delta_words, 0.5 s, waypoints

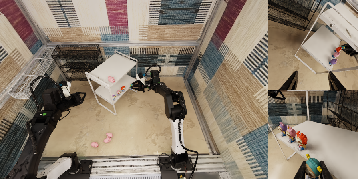R -22 713 609, -99 12 -1, 0 3 100, 26. L -326 598 438, 30 48 82, 88 -47 -5, 52. Camera 898, -1 78 63, 100 1 0

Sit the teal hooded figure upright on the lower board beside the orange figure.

R right 2 up 24 near 4 tipaway 2 ccw 2 tipleft 1 close 7 L down 1 tipaway 0 open 1
